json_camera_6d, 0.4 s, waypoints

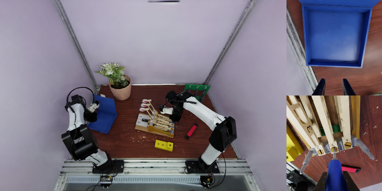R 221 171 811, 4 64 77, 46 -70 55, 23. L -360 173 829, 7 48 87, 95 22 -20, 24. Camera 884, -1 -64 -77
{"right": {"position": [0.221, 0.171, 0.811], "rotation": [-0.886, -0.334, 0.323, 0.463, -0.696, 0.549], "gripper": 0.023}, "left": {"position": [-0.360, 0.173, 0.829], "rotation": [0.289, -0.847, 0.447, 0.955, 0.221, -0.199], "gripper": 0.024}}

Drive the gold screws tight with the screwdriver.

{"right": {"position": [0.220, 0.170, 0.813], "rotation": [-0.331, -0.710, 0.621, 0.943, -0.277, 0.186], "gripper": 0.012}, "left": {"position": [-0.360, 0.173, 0.829], "rotation": [0.290, -0.846, 0.447, 0.955, 0.221, -0.200], "gripper": 0.024}}
